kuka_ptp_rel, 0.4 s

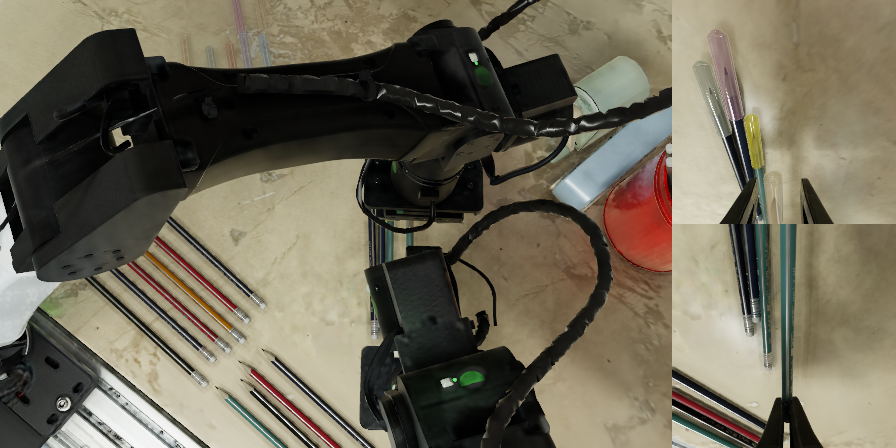R joints 53 104 70 -50 1 17, 209 -29 48, 6 7 -100, 59 -81 -3, 6. L joints -33 127 102 -66 4 -68, 345 67 39, -8 -4 -100, 58 -82 -1, 29. Camera 150 14 756, 19 14 -97, 61 -79 0

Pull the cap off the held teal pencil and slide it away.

R: PTP_REL {A1 0.04, A2 -0.16, A3 0.90, A4 -1.06, A5 0.00, A6 0.02}
R: GRIP(0.0)
L: PTP_REL {A1 0.55, A2 0.49, A3 0.78, A4 -0.42, A5 -0.11, A6 0.41}
L: GRIP(0.0)
